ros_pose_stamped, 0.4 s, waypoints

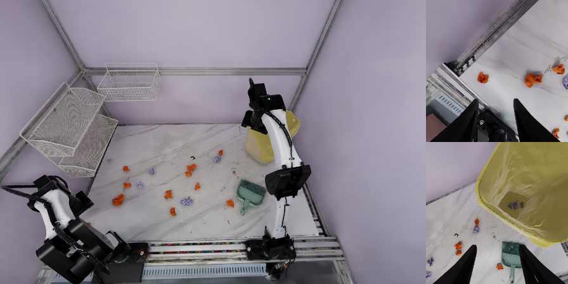R 441 -260 297, 44 -10 -89, -38 -92 -8, 65. L 141 470 120, 13 15 -98, 74 -67 0, 52. Camera -130 -48 897, 63 -3 -78, -3 -100 2
right_pose: {position: {x: 0.4406, y: -0.2595, z: 0.2972}, orientation: {x: 0.952, y: -0.199, z: 0.230, w: 0.006}}
right_gripper: {position: 0.0649}
left_pose: {position: {x: 0.1411, y: 0.4703, z: 0.1201}, orientation: {x: -0.909, y: -0.405, z: -0.091, w: 0.042}}
left_gripper: {position: 0.0517}

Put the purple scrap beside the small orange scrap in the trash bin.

right_pose: {position: {x: 0.3552, y: -0.1439, z: 0.2357}, orientation: {x: 0.940, y: -0.303, z: 0.158, w: 0.006}}
right_gripper: {position: 0.0653}
left_pose: {position: {x: 0.1412, y: 0.4703, z: 0.1201}, orientation: {x: -0.909, y: -0.405, z: -0.091, w: 0.042}}
left_gripper: {position: 0.0521}
